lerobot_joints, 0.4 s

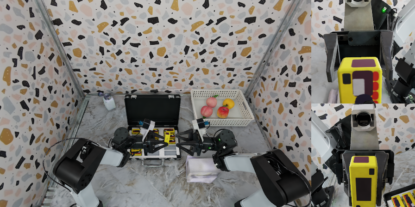R joints 19 90 27 74 -66 32, 254 -51 221, 7 99 7, 93 -4 -36, 59. L joints -27 100 33 77 65 -30, 253 8 208, -3 -100 9, -94 5 35, 25. Camera -126 47 873, 67 0 -74, 1 -100 0
{"right_j1.pos": 19.1, "right_j2.pos": 89.9, "right_j3.pos": 27.1, "right_j4.pos": 73.8, "right_j5.pos": -66.3, "right_j6.pos": 32.0, "right_grip.pos": 62, "left_j1.pos": -26.7, "left_j2.pos": 99.5, "left_j3.pos": 33.2, "left_j4.pos": 76.6, "left_j5.pos": 65.0, "left_j6.pos": -29.9, "left_grip.pos": 26}

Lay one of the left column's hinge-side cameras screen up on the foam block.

{"right_j1.pos": 25.6, "right_j2.pos": 91.7, "right_j3.pos": 31.3, "right_j4.pos": 72.0, "right_j5.pos": -58.6, "right_j6.pos": 30.9, "right_grip.pos": 63, "left_j1.pos": -26.7, "left_j2.pos": 99.5, "left_j3.pos": 33.2, "left_j4.pos": 76.6, "left_j5.pos": 65.0, "left_j6.pos": -29.9, "left_grip.pos": 18}
